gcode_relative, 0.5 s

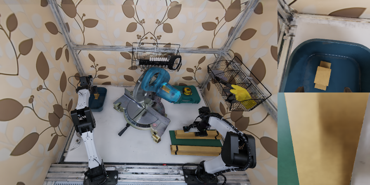R 253 -344 48, 1 -1 -100, 100 -2 1, 30. L 607 460 126, 67 4 -74, 6 -100 0, 45. Camera -92 96 909, 65 -2 -76, -1 -100 2

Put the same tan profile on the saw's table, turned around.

T1 G91 G1 X0.5 Y-0.2 Z-1.5 A0.0 B-0.1 C-0.3 S74.0
T2 G91 G1 X-40.7 Y-31.8 Z35.7 A-0.3 B-0.5 C-3.4 S50.4
